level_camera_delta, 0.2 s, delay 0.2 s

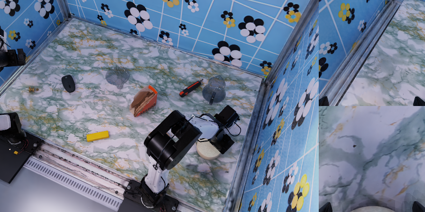R 242 988 456, 29 93 22, 65 -2 -76, 84. L -620 822 765, -8 65 75, 99 1 10, 93. Camera 1011, 0 85 53, 100 0 0

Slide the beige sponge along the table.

R496493495504498498499 L500500500500500500500
